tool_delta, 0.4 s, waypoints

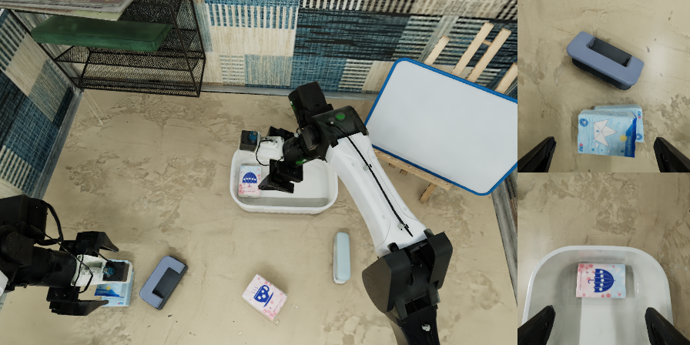R 8 664 323, -61 79 4, 5 -1 100, 88. L -300 664 93, 37 93 4, -6 7 -100, 91. Camera 762, -1 91 42, 100 1 0

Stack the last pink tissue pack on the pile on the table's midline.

R481499560500499500499 L500500500500500500501
